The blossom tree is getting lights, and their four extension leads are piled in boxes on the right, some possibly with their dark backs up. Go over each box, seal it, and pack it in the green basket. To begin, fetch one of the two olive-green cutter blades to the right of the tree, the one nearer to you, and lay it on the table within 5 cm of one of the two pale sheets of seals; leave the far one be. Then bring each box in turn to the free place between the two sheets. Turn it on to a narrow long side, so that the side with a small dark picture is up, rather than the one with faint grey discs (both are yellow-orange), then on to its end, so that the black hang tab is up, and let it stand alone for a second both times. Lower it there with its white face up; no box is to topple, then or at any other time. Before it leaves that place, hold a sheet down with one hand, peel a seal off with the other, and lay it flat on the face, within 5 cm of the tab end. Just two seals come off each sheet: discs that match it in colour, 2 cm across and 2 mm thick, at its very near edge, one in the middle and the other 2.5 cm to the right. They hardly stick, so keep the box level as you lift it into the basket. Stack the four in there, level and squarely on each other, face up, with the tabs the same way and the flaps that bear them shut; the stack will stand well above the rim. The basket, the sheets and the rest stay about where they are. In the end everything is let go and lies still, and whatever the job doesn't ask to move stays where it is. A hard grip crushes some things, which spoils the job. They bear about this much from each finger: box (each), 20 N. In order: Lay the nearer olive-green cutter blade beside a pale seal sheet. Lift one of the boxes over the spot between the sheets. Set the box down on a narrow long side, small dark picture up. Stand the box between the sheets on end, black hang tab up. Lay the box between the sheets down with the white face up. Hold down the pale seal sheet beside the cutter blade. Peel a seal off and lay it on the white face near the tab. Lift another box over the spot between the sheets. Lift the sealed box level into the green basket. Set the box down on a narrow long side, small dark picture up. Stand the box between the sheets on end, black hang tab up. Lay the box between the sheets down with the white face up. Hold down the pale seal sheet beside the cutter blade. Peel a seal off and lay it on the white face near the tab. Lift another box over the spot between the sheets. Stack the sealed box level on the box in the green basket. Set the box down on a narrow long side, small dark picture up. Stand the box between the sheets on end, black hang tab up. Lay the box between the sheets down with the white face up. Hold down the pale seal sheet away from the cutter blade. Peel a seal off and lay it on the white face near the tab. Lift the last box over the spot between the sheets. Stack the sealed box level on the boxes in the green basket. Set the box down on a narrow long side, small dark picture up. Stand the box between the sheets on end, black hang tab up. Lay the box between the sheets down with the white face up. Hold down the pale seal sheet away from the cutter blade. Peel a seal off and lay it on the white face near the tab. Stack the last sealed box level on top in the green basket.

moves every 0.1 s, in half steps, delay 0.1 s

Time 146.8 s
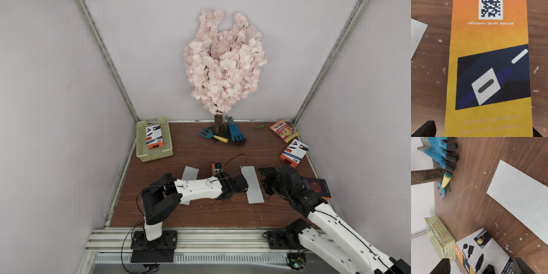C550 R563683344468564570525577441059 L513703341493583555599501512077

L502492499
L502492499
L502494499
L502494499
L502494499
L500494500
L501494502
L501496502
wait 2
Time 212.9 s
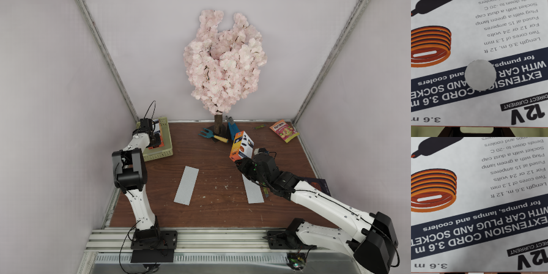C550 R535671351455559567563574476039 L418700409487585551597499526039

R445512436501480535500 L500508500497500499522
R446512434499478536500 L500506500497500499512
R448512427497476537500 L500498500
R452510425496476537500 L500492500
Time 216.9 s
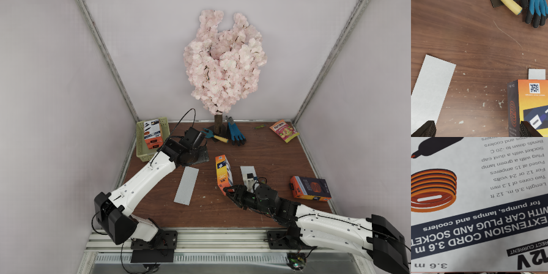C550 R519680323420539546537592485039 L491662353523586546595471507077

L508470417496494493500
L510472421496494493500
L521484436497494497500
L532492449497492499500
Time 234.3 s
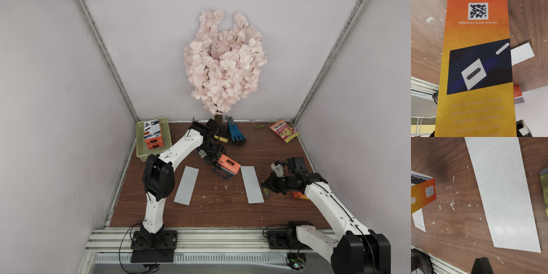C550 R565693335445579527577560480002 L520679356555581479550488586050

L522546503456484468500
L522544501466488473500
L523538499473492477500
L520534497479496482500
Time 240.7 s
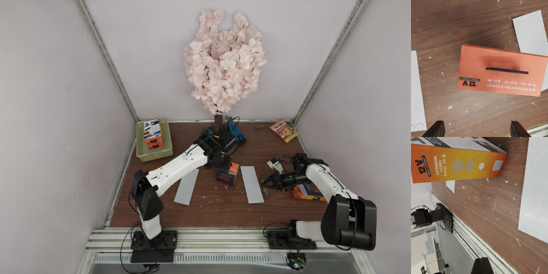C550 R563685332420559505560580503002 L515671347519595524595488472061

L525466530529510505500
L518466530527508504500
L515468527527506504500
L521466525526508502500
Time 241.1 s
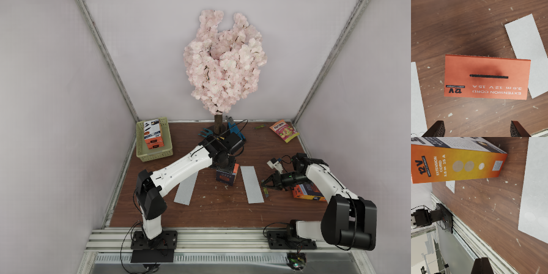C550 R563685332420560505560580503002 L519669347518594529594493466061

L523466524526508502500
L523466526526508502500
L518466528523504501500
L515468527522504501500
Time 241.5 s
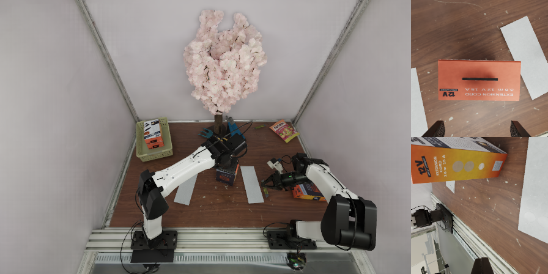C550 R563685332420560505560580503002 L522669347518593532592496461061

L513468525521502499500
L510470524519502500500
L508472523519502500500
L508472523519502500500
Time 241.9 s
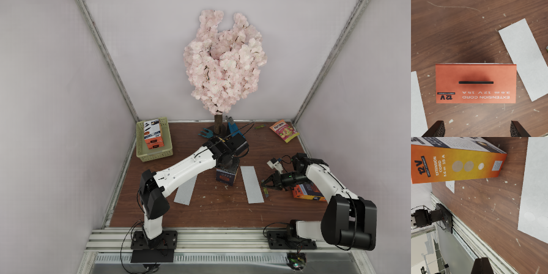C550 R563685332420560505560580503002 L523668347518593533592497460061

L507472521519500500500
L507472521516500499500
L506476519514500497500
L503484516510500499500
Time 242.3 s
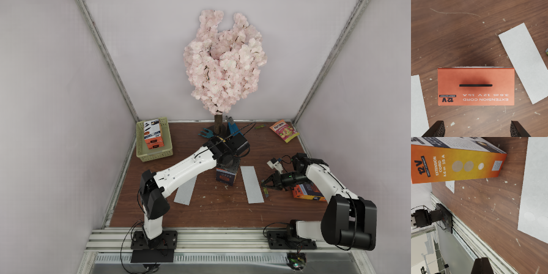C550 R563685332420560505560580503002 L524666349518591537591498460061

L499492511506500500500
L499496504
hold
hold
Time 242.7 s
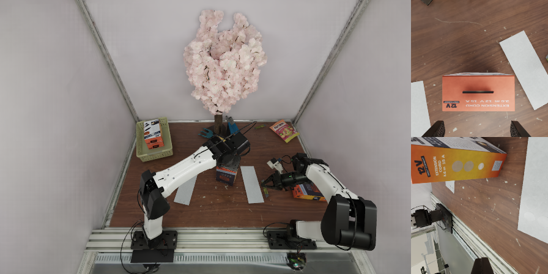C550 R563685332420560505560580503002 L524665350518590540591500459061

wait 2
L501512504
L506526511
L507540515
L505552515
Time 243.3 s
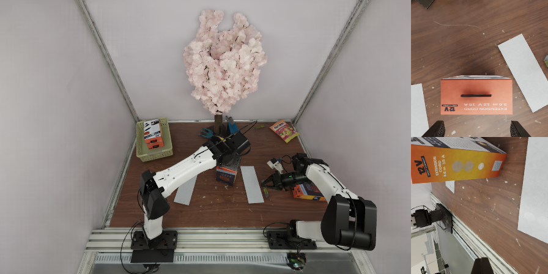C550 R563685332420560505560580503002 L525665351519589541591499459061

L503552514
L504546513
L504540511
L502534506
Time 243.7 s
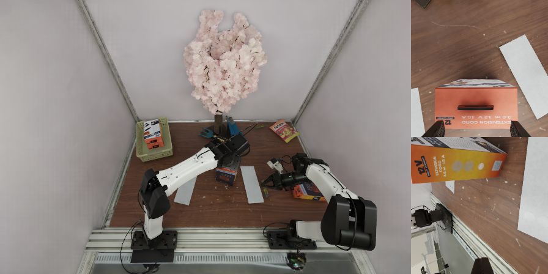C550 R563685332420560505560580503002 L526670353519589542591499459061

L499534504
L499536504495498504500
L499540504495498504500
L497542505495498504500
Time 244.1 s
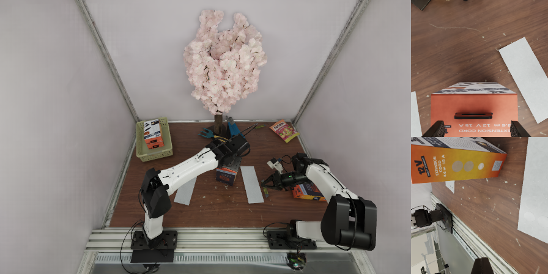C550 R563685332420560505560580503002 L527672354520588542591499459061

L495536504495498504500
L494528502494498502500
L494522502494498502500
L494522500495498504500
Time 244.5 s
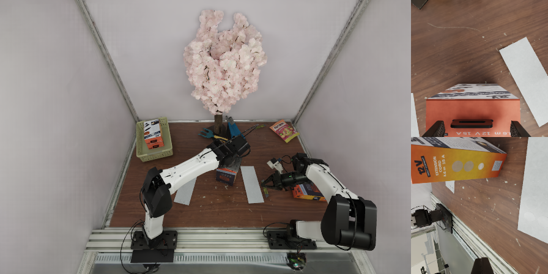C550 R563685332420560505560580503002 L527674355520588542591499459061

L493524498495500504500
L493522498495500504500
L493520498495500504500
L495514497
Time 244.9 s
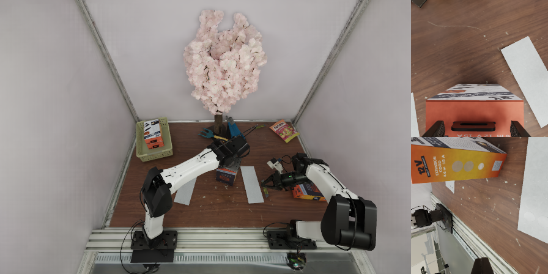C550 R563685332420560505560580503002 L527675355519589542592500460061

L499508496496500501476
L501504496497500499476
L501502496497500499487
hold
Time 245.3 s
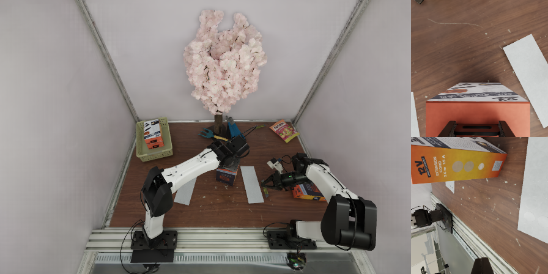C550 R563685332420560505560580503002 L526676355518589541592500460039

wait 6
L497500491502498499500
L492502484504498499500
L485502469509494497500
L479504456511490496500
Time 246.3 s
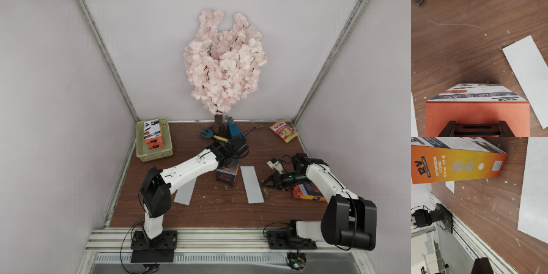C550 R563685332420560505560580503002 L526676355519588543592499460039

L478506446514486497500
L476506447514484497500
L475510445512484498500
L477514442512484498500
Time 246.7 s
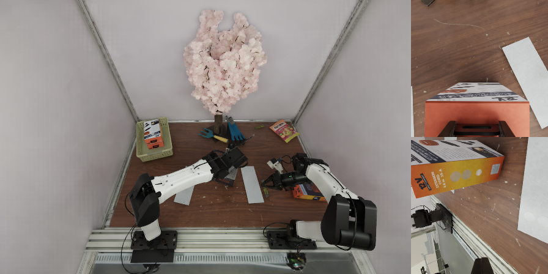C550 R563685332420560505560580503002 L524676348521583552594499465039

L476518441511482501500
L477522436511482501500
L477530430507482502500
L475538426505482503500
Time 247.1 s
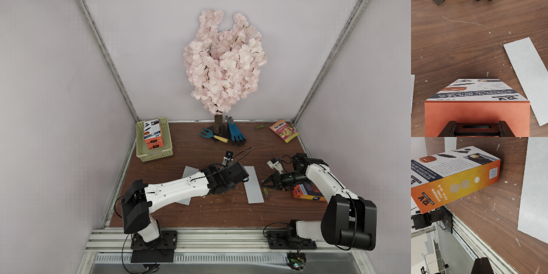C550 R563685332420560505560580503002 L522676339519577561596499471039

L479546425501480504500
L480554422499480504500
L481562424496480506500
L480570429494480506500
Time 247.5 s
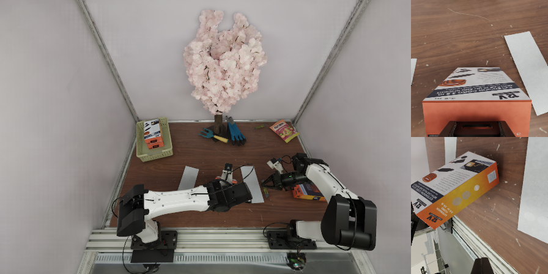C550 R563685332420560505560580503002 L521679328516573566597499477039

L481576437494482506500
L479576444494484506500
L478574453497486503500
L482566458500490500500
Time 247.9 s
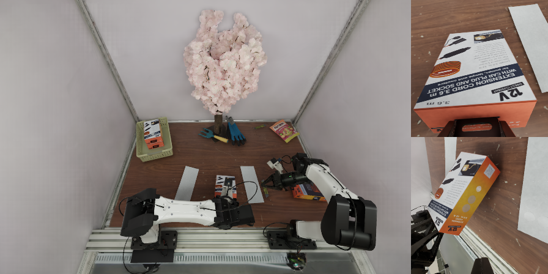C550 R563685332420560505560580503002 L520691316512576564598500482039

L485562463502492499500
L494556468503494497500
L500536481503494497500
L501528489505494496500
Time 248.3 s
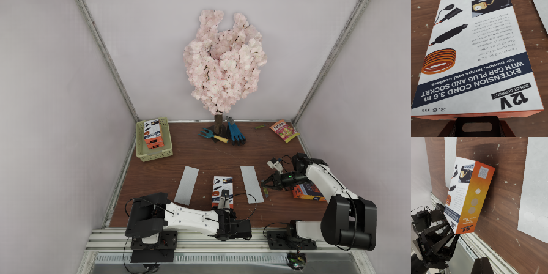C550 R563685332420560505560580503002 L517702310509577563599502484039

L504524492504496494500
L501526491505498496500
L502518493506498498500
L503512495506498498500
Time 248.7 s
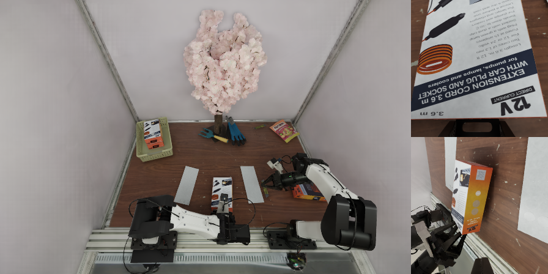C550 R563685332420560505560580503002 L516707308509577563599501485039

L503510497506498498500
L501510497506498500500
L502508499506500500500
L502506499506500500500
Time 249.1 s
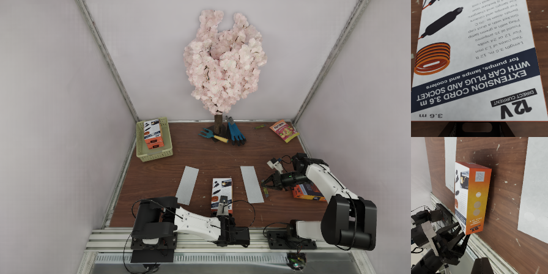C550 R563685332420560505560580503002 L517710307509577563599500486039

L500506500506500500500
L500506500
L500508500
L498508501
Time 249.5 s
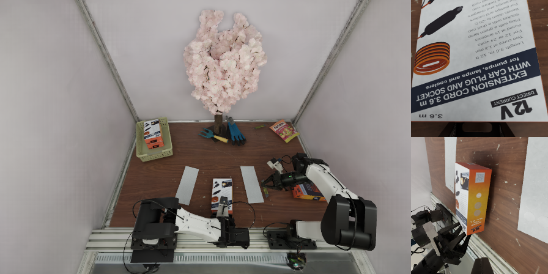C550 R563685332420560505560580503002 L517711307510577564599500485038

L498508501
L498506501
L498506501
L498506501503498503522
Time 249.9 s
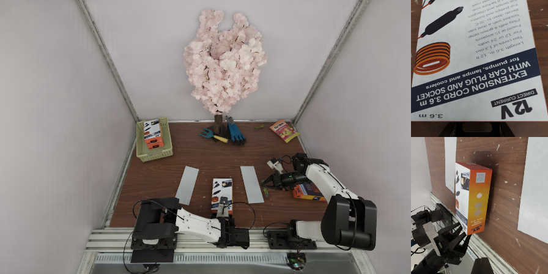C550 R563685332420560505560580503002 L517711307510576564599500485038

L498506501503498501522
L498500501503500501512
L501490502
L503488501
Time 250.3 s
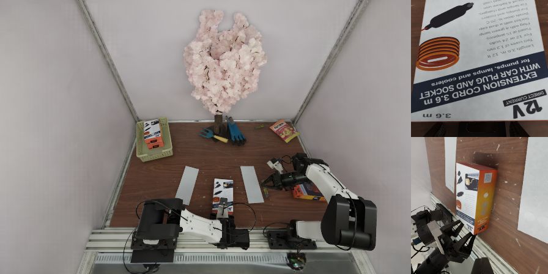C550 R563685332420560505560580503002 L516713306508576564599501487059

L503488501
L503488501
L503488501
L503488503
L501490504
L501492504
L501494504
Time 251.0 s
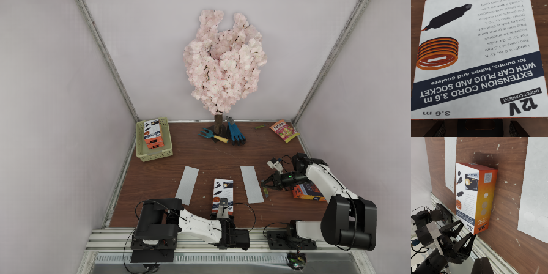C550 R563685332420560505560580503002 L517713306509576564599500486059

L499496503
hold
hold
hold
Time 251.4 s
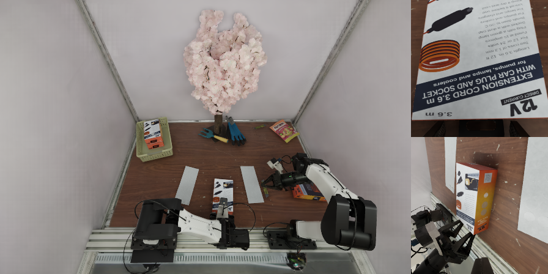C550 R563685332420560505560580503002 L516712306509576565599500486059

hold
R491500511500498500500 L503486495
R482500523502494499500 L503474491
R467500540501490497500 L503450482
R454500553501486497500 L503434476
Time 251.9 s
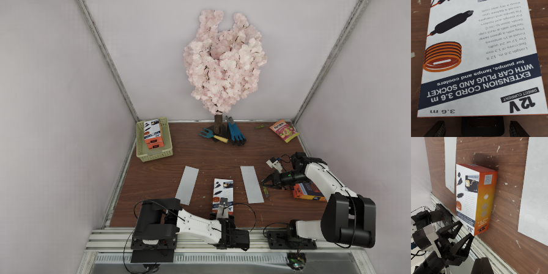C550 R562686333420560503560580504002 L516710306509575565599501485059

R444502561501484497500 L490432482496492499500
R441504564501486497500 L475438494492486503500
R435504559501486497500 L453458516483478506475
R432502556503488497500 L437474532475472508475
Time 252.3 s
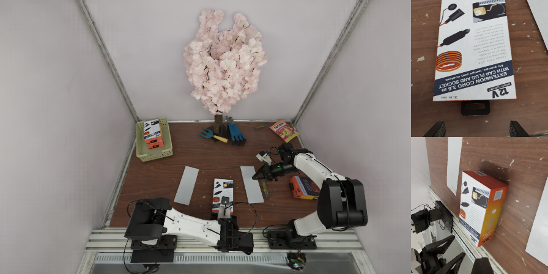C550 R553686342420560495560580510002 L517699303510576565599498486054

R427502552503488497500 L427488545467466509487
R423502549501488497500 L427496545462464506500
R420504544502488499500 L428502538460464505500
R420504539500490500500 L431504533457466504500
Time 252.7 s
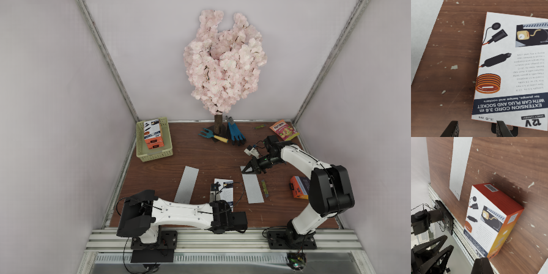C550 R541686349422561488560579515002 L506694313497582557600500505035

R418504532502490499500 L431510527456468500500
R415502528502490499500 L432514523455468498500
R411502523502490499500 L433524514453468492500
R410504521500490500500 L430534504453468490500
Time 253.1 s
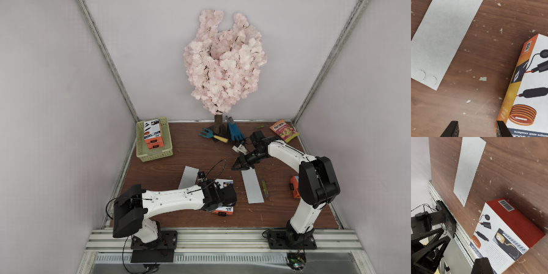C550 R528687354423561482558579519002 L495693322488590541597501526035

R410504515500490500500 L430542494453466486500
R411504511500490500500 L432542487454466482500
R409504505500490500500 L442540483454466477500
R408504503501492502500 L449538481458466474500
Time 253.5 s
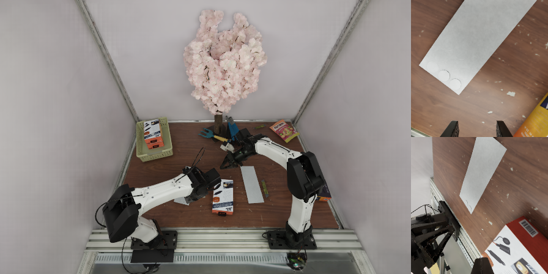C550 R514687355424561476557579523002 L481697325486597522589502546035

R409506499501492502500 L464546480463470472500
R410506494501492502500 L476552478467476471500
R410510490503490501500 L494562481475484475500
R413514487503488501500 L506566485482490478500
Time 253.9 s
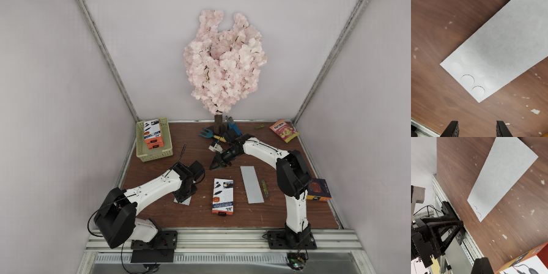C550 R500687354426560471555580526002 L471703324492600505579503561035

R423528479503484501500 L518558490490496482500
R430540475501480502500 L520548496491498486500
R441556467500476500500 L520534497492498488500
R447564461503470501500 L518524496492498490500
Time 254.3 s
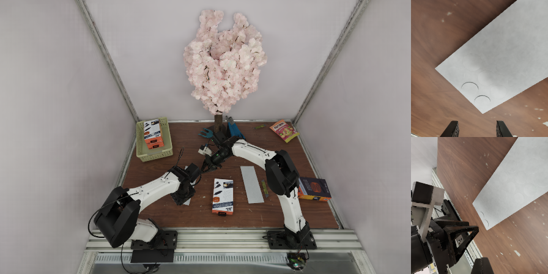C550 R489692351428560465552580530002 L471710323497600502578501562035

R453566453503466501500 L513518494493498492500
R456562451501466504500 L509518491492498494500
R468542460502472506500 L509516489490498495500
R473536465500476506500 L506516487490498495500
